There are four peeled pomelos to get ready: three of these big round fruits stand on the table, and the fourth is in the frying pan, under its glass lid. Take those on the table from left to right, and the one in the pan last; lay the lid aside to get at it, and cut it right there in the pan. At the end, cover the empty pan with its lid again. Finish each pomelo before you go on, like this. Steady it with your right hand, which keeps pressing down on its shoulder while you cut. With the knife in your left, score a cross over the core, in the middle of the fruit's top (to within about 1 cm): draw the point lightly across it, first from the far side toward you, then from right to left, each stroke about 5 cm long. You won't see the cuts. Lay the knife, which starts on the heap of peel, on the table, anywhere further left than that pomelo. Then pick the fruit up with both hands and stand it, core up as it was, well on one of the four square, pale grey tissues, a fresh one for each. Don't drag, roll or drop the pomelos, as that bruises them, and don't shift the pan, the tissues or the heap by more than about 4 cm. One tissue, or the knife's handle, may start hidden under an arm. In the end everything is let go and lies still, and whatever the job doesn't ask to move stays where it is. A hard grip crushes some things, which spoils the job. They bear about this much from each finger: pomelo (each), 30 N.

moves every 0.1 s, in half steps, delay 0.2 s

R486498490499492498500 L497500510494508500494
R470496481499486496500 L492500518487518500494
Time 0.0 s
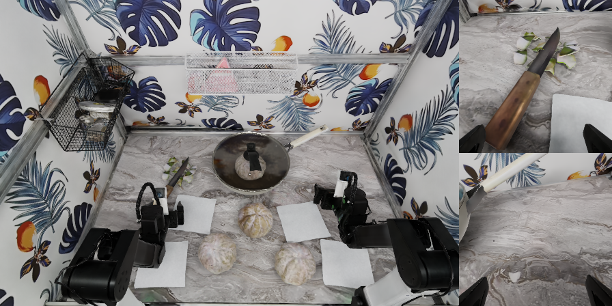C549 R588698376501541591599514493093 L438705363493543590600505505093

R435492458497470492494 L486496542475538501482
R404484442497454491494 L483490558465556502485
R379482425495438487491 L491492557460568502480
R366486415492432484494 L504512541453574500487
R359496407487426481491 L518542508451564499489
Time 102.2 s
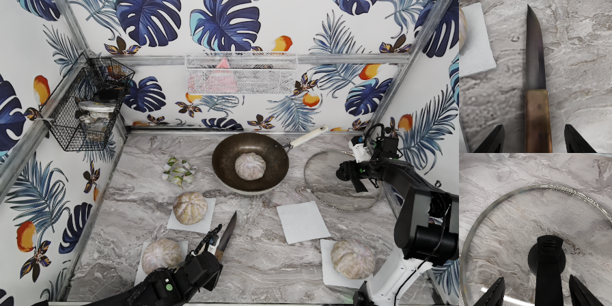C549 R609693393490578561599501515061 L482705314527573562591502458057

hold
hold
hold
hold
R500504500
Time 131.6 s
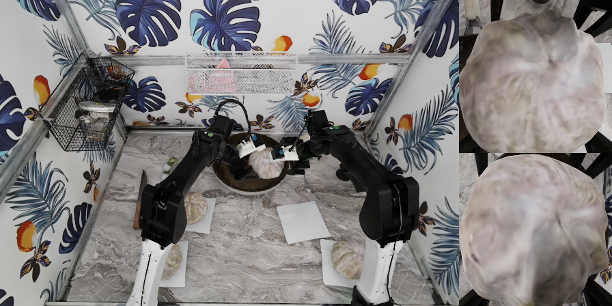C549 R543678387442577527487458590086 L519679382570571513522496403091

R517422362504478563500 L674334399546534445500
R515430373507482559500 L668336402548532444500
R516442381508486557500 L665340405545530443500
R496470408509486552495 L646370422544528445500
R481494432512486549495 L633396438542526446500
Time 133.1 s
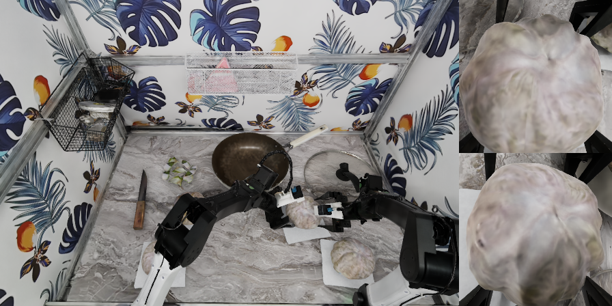C549 R573705353436569533503460591084 L549706352574567501506495400090

R451496478495488534500 L576422491529516462500
R461510474492490524500 L556460490518512474500
R485510482493494515500 L523470494513508483500
R509510495494496507500 L493476498507502491500
R512508491492496507514 L488474496506502493514
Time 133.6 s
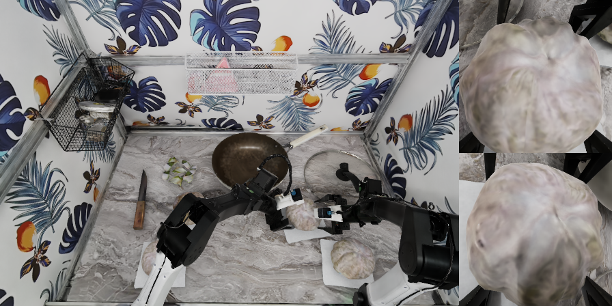C549 R573708354435568534504458591084 L550708353575566502506496400090

R515504490489498506510 L483472495505502496500
R521482492493500505506 L480462492
R525462497497500503500 L481446494506502498500
R518466498 L487440499507500495500
R508476493 L491440505507500495500
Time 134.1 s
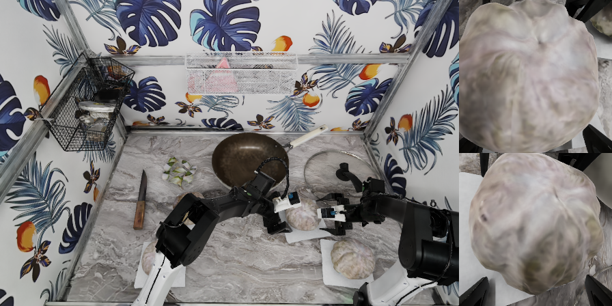C549 R576707354434568533502458591092 L548711351575566500504495400092

R497488486494498507500 L494450507506500493500
R495492487494500507500 L496458506507500495500
R497490491496500506500 L498456507508500493500
R499490496 L498456507508500493500
R497490499 L498458507508500493500
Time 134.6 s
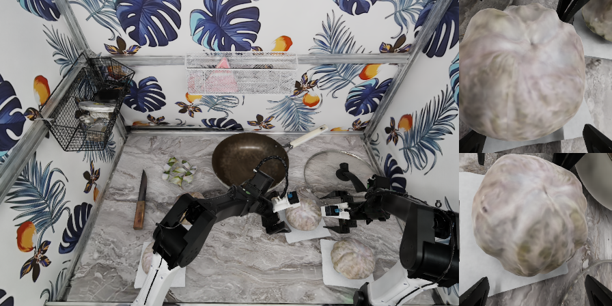C549 R578705354435568533502458591092 L547709350575567499504495400092

R498492501 L500472504505500496500
R498496501 L498492501
L499506498
L499510498
L499510498
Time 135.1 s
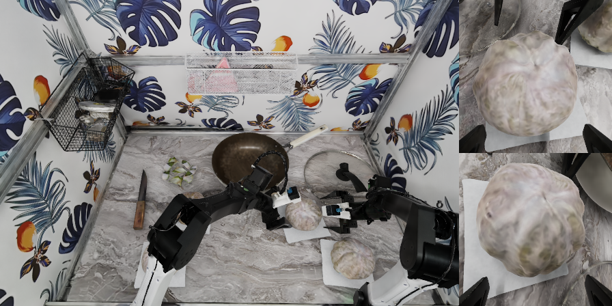C549 R578704353433567532503459591092 L547702351577564502503498400092

L499510498
L499508498
L499508498
L500508500
L500508500
L500506500
R501484502 L494490496
R501468502 L489474493
R503440509498506501500 L479444489
R505422513494512502500 L472412487
R519434540486536507495 L469404490
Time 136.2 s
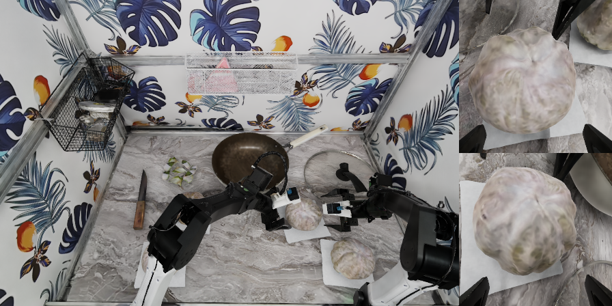C549 R578700355433567533502457590092 L546703350576565500503497400092

R533458560477556513495 L470414494505500496500
R548484583468576518494 L479448495
R562496603466590519494 L488474496
R574502613468598518494 L494486496
R581512615466602519494 L497484497
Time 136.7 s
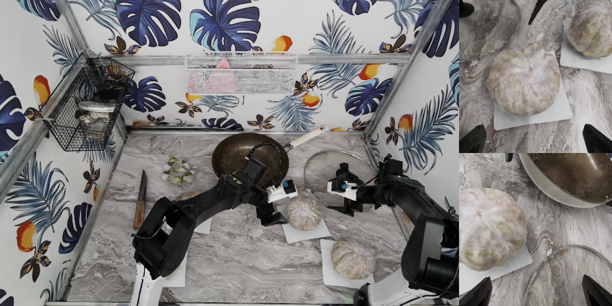C549 R583688364439565545527464589085 L541691349576565502504498400092

R589520603468606518494 L499482498
R596522597468606518494 L499482498
R598528581470606517494 L500482500
R599530572472602517494 L500482500
R590532558475592513494 L500486500
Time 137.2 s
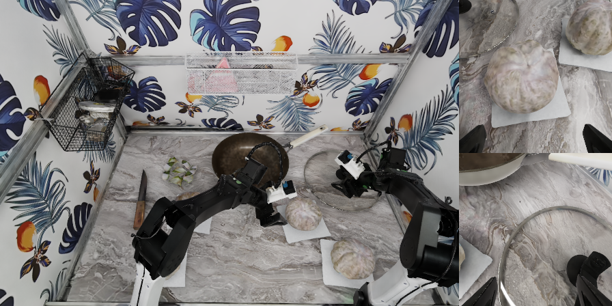C549 R596689381463571560576486563075 L540691349575566501504497400092

R583530550481582511494 L501492502
R568524539486566507494
R556520530491552503495
R539516524496536500500
R528514517497522497500
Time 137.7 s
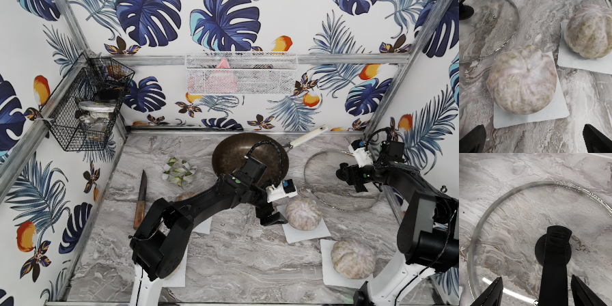C549 R609693389484578561597502523064 L540689349576565501503498400092

R521512516499514496500
R518512515500510496500
R516512513500510494500
R515514512500508494500
R513510512500506496500
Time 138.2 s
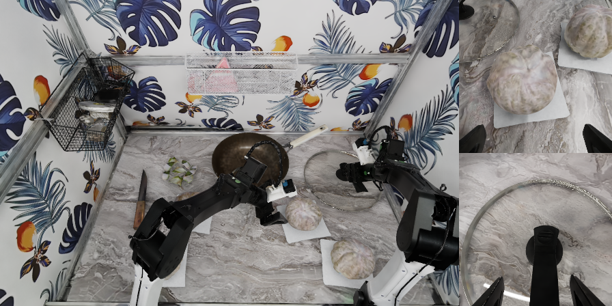C549 R611693390489579561599504514063 L540689349576565501503498400092

R510504511
R505496509
R503492508
R501494504
hold
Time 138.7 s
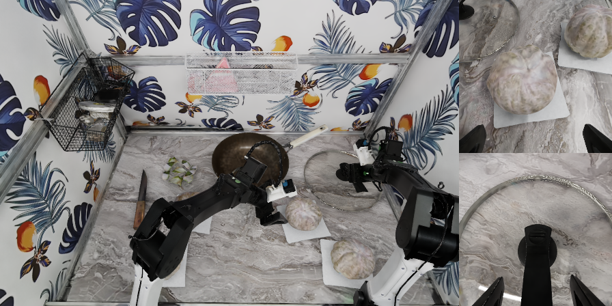C549 R613695391493580560599502510063 L540689349576565501503498400092

hold
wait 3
R496516506500502500500
R495532510
R495548517
R492562518498504501500
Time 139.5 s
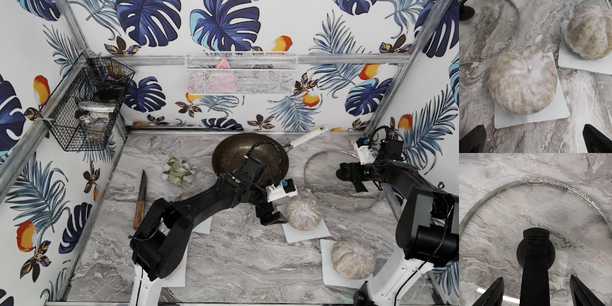C549 R614695392493579562600501510063 L541689349576565502503498400092

R492560514
R492552512
R495536504497502499482
R496524500497502499482
R496518495496502500490
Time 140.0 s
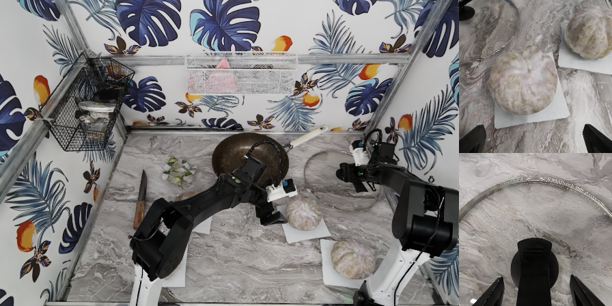C549 R613702396494578562600501509059 L541689349576565502503498400092

R495518493
R493518492
R493518492
R495518491496500501460
R497516492496500501460
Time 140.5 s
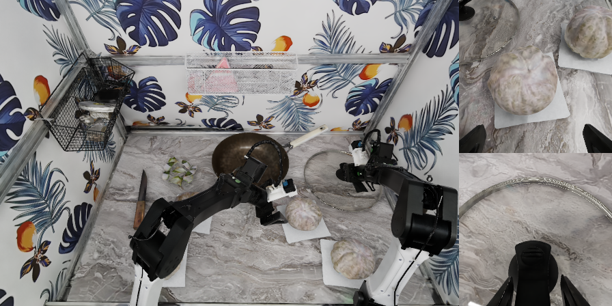C549 R613703397495578562600500508045 L541689349576565502503498400092

R499512492498500501470
R499512492498500501470
R501512491498500501470
R500496494
R500478496498500501490
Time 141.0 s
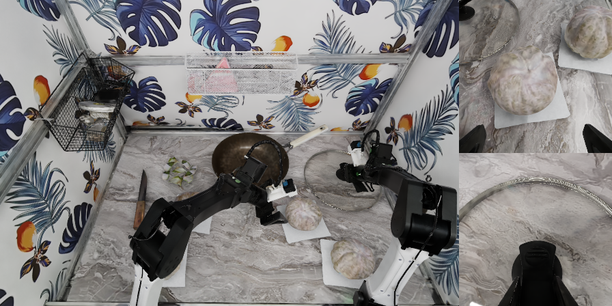C549 R613703397494578563600501508031 L541689349576565502503498400092

R500444500502500499490
R501408504506500498490
R503372508508500499490
R503338514516500496490
R502314523524498495490
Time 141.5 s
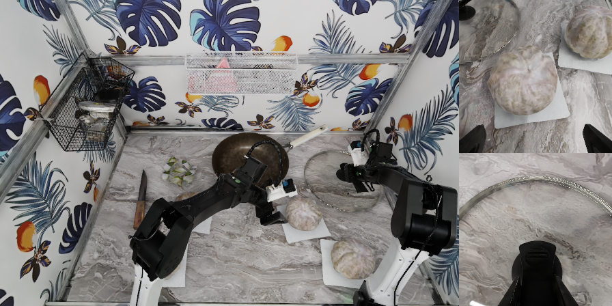C549 R613703396494580560600501508031 L541689349576565502503498400092

R503292531534498494490
R503292542540496494490
R503300544544496492490
R501328538542496493490
R499352532540496494490
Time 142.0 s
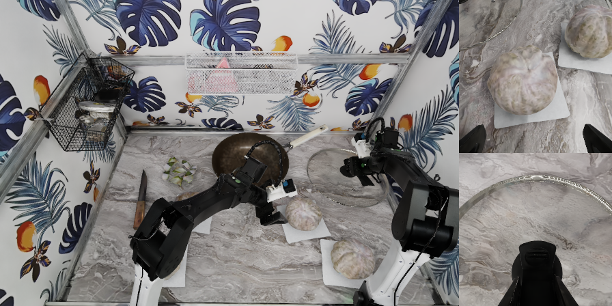C549 R613692395494584555600503507031 L541689349576565501503498400092

R498364529538496494490
R499364532538496494490
R500362534540496494490
R501362536542496493490
R501366536540496494490
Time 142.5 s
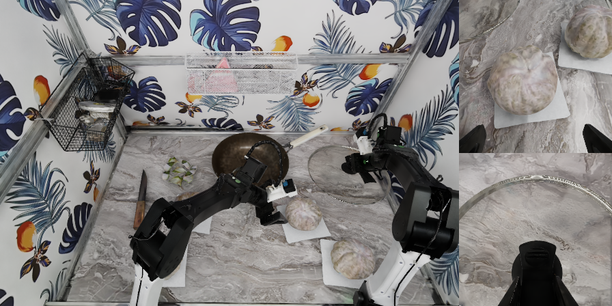C549 R613689395494584555600503507031 L541689349576565501503498400092

R499384532537496495490
R499416526528496496490
R497460516516496498490
R498498507
R500518500
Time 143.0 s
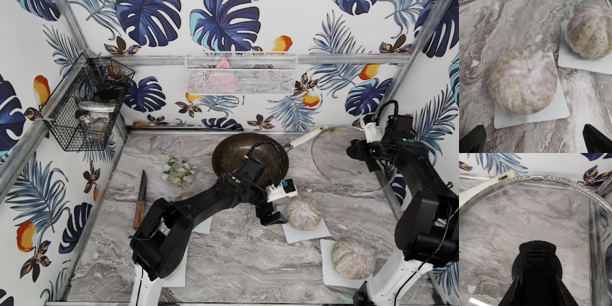C549 R613671399496573569600498508031 L541689349576565501503498400092

R500520500
R502520499
R502520499
R502518499
R502518499
R502518499
R502518499
R502516499
R501512497
R501506497
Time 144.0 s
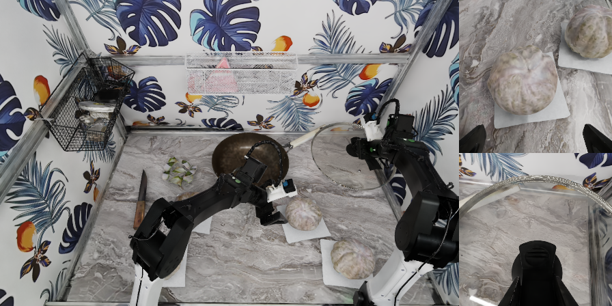C549 R613671400495572569600498509031 L541689349576565501503498400092

hold
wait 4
R500478500
R500460500
R479438506
R459420511
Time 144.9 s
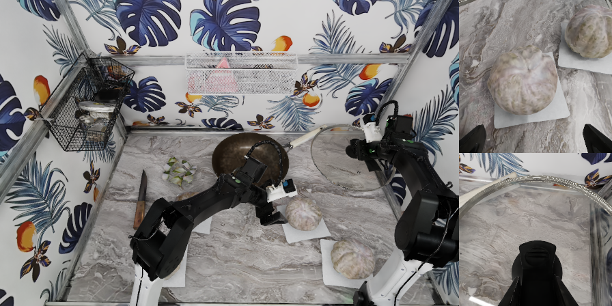C549 R613672400495573569600498509031 L541689349576565501503498400092

R410434521499496496490
R366460524496496495490
R341490525490496495490
R338508524487500494490
R353506522487506494490
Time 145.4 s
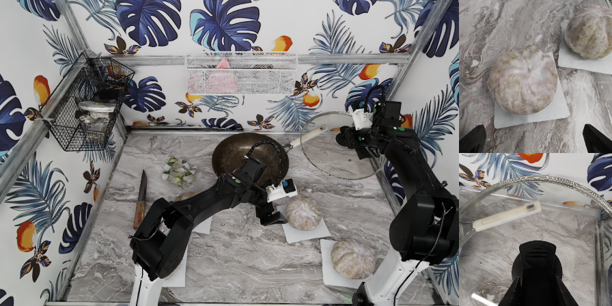C549 R597661405493570571599495515031 L541689349576565501503498400092

R367496521490510491490
R371488514495512491490
R371486507495514493490
R367496487493514498490
R368506472489514500490
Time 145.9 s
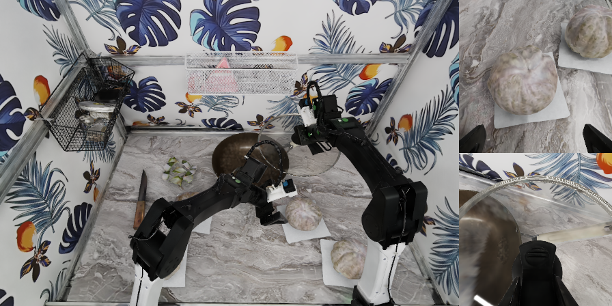C549 R559664410488575565597494525031 L541689349576565501503498400092

R378518451486514503490
R386524440485516506490
R412532464489518504490
R434538495492518501490
R466534517496520500490 L501498504
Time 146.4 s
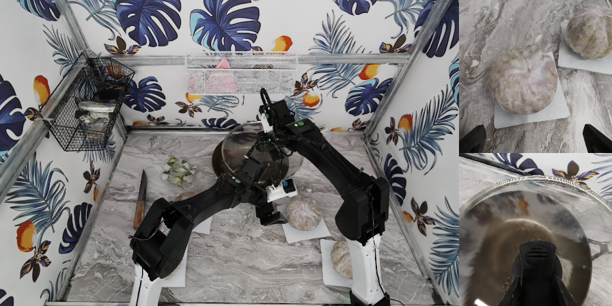C549 R526668403482578560596500529031 L540689349576565501503497400092

R487528524498518494490 L501498504
R511508517502516493490
R522486513504516492490
R526474507506514493490
R525472506506514493490
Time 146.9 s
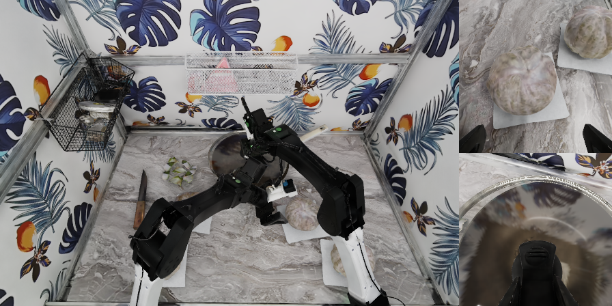C549 R515678405481580556596504527031 L541689349576564501503498400092

R525478504505514492490
R525478504504512492490
R523480504504510494490
R516486503502508495490
R511498500500506496490
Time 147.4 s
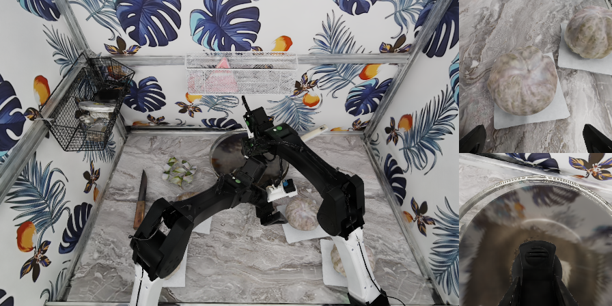C549 R517675405483580558597503524031 L541689349577564501503498400092

R508498497
hold
hold
hold
hold
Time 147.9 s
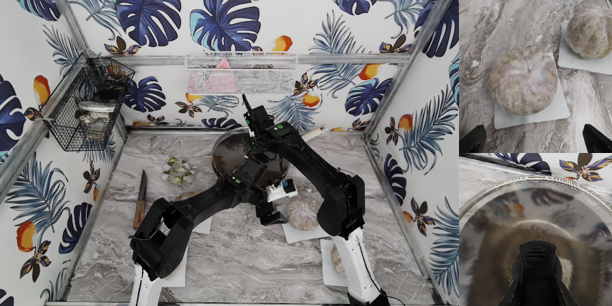C549 R519674405487580559598500521031 L541689349576564502503498400092

R496510500 L489500483
R496522500 L481500465
R496530500 L467496440
R495538498 L464474426
R495532498 L467454423507500491500
R494520500506498504490 L473454422509500490500
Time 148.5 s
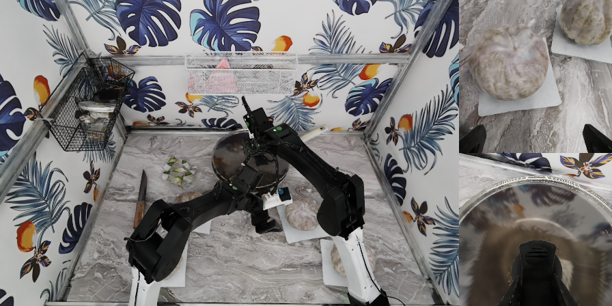C549 R519678405488581558598500521031 L535695343574568499504494400092

R494512500506498504490 L482464434505500492500
R497520497501498502490 L487474447504498494500
R500528489495498498490 L495478470502498495500
R503538486492498496490 L500480483
R501538487492496496490 L505478492502498495500
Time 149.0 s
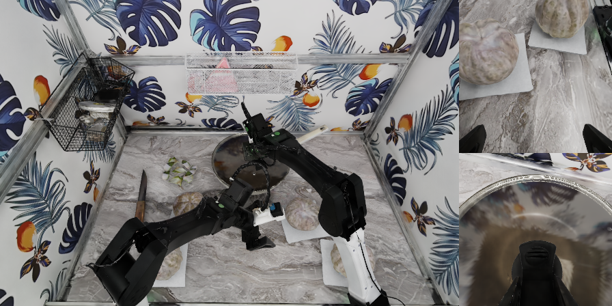C549 R519682405488580558598500520031 L529691330575566501503497400092

R501538487492496496490 L505480492
R501538487492496496532 L505480490
R501538485492496496532 L505480490
R503538484490496495526 L504480492
R509548473484496491500 L502488495
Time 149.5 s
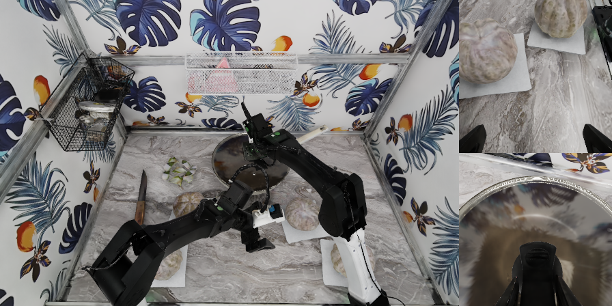C549 R518681406487579560598501520048 L529691329575566502504498400092

R509546473482498492500 L501496497
R510542475484498491500
R506512476490498495500
R502490478493498498500
R505462473496498500500
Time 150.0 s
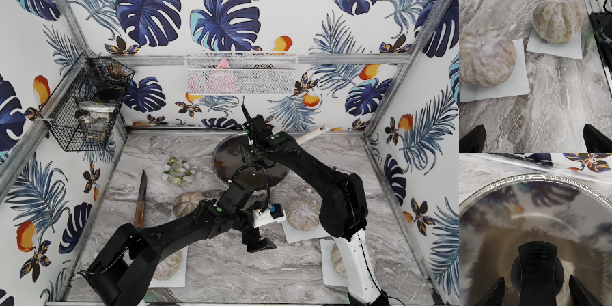C549 R518683405488580559598500520061 L529688329577564502504499400092

R504434471501498502500
R513410461504498505500
R522394456508500505500
R537404446507500506522
R549430437501500502522
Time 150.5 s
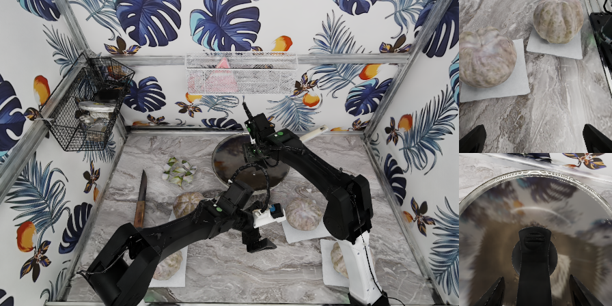C549 R521677401488580558598499521061 L529688329577564502504499400092

R544466445497500499521
R535484462495500498510
R518500479495498498506
R509506490
R505506496
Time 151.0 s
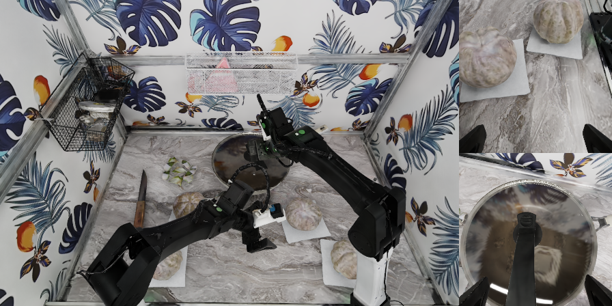C549 R527662390486578561598501521092 L529688329577564503504499400092

R506504498
R504502499
R504502499
R504502499
hold
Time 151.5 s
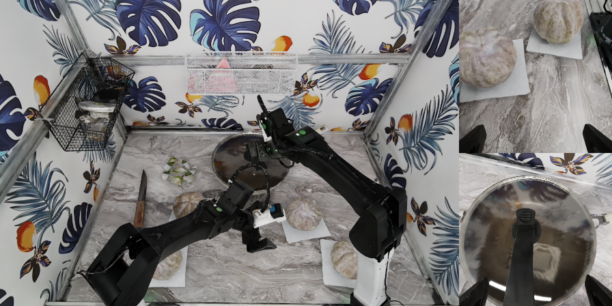C549 R528663390486579560598500522092 L529688329577564503504499400092

hold
hold
hold
hold
hold
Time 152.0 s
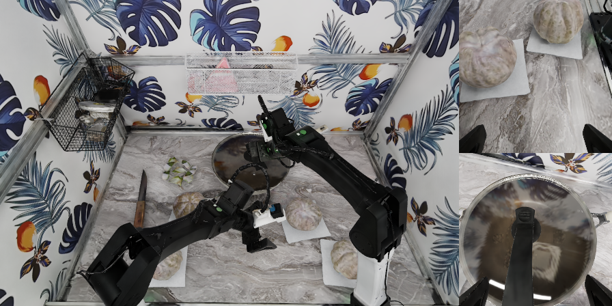C549 R528663390486579559598501522092 L529688329577564503504499400092

hold
hold
hold
hold
hold
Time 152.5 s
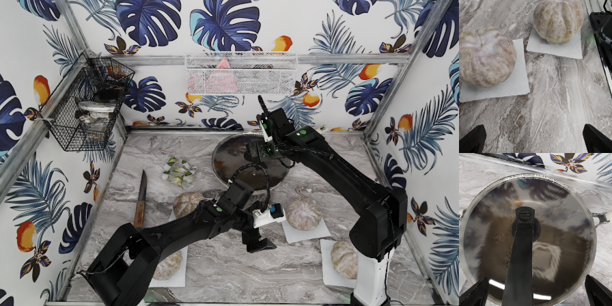C549 R528663390486579559598501522092 L529688328576564502504499400092

hold
hold
hold
hold
hold
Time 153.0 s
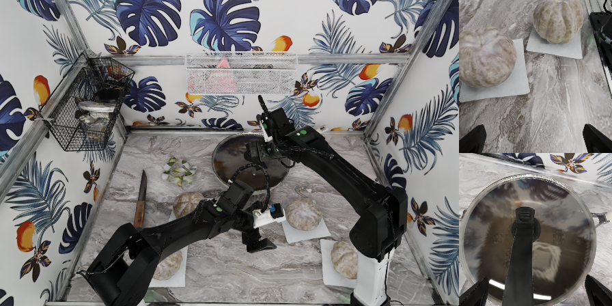C549 R528663390486579559598501522092 L529688328576564502504498400092

done
